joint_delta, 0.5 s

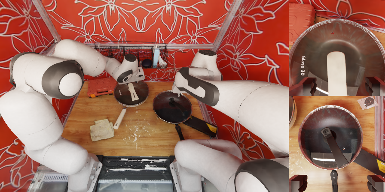R joints 1 -38 -1 -158 0 120 45, 329 -306 317, -1 1 -100, 0 -100 -1, 78. L joints -19 15 -7 -124 22 148 -16, 542 53 204, 24 8 -97, 29 -96 0, 65. Camera -121 -51 876, 62 0 -78, 1 -100 0

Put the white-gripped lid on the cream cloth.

L503548509517502528504502
